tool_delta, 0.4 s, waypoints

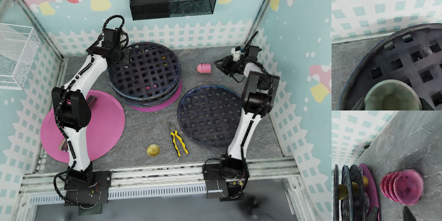R 259 809 692, -65 49 58, 54 83 -9, 29. L -224 723 685, 8 73 68, 99 1 -12, 57. Camera 899, -2 89 46, 100 2 0

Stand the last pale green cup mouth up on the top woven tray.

R503509534501495497499 L485500515500499500490
